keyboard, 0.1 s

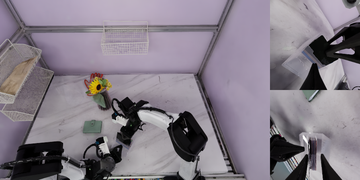R -51 805 340, -35 93 -15, 50 31 81, 29. L -81 836 286, 45 44 78, 66 -75 4, 0. Camera 882, 0 78 63, 100 0 0

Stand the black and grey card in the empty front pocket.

R> x1 L> r1
